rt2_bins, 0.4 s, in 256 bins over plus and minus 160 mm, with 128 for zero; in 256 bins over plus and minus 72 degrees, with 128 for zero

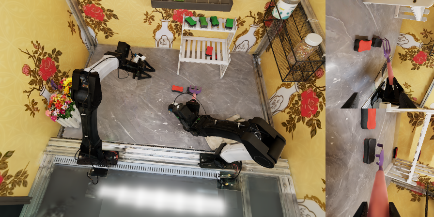R 276 -171 110, 88 -19 -44, 44 -2 90, 23. L 436 56 148, 1 -89 -46, 12 -45 88, 50. Camera -171 -36 897, 46 2 -89, 3 -100 -1

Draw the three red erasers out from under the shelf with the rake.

0 126 128 127 126 125 129 226 128 128 128 128 128 128 116
